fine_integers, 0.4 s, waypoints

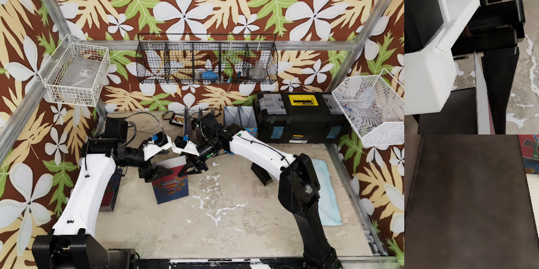R 290 139 184, -37 80 -47, 93 30 -22, 44. L 280 173 252, 22 -78 -59, -96 -27 0, 79. Camera -107 68 878, 62 -1 -78, -1 -100 0
29006,13858,18388,-13481,-16119,-5448,4402,27968,17324,25158,19041,-14495,9745,7867

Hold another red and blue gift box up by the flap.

29625,13690,17669,-13996,-16277,-5465,4148,27482,17513,25169,19060,-14327,9488,7949
